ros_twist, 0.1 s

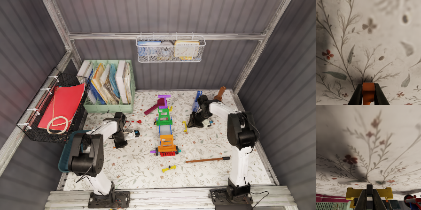R 406 -156 29, 0 47 -88, -100 1 0, 7. L 283 275 25, 0 1 -100, -94 -34 0, 15. Camera -107 67 894, 63 -1 -78, -2 -100 0

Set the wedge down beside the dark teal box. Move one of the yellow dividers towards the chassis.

right_twist: {linear: {x: 0.018, y: 0.009, z: -0.014}, angular: {x: 0.00, y: -0.04, z: 0.01}}
right_gripper: {position: 0.000}
left_twist: {linear: {x: 0.000, y: 0.000, z: 0.000}, angular: {x: 0.02, y: -0.01, z: 0.00}}
left_gripper: {position: 0.000}
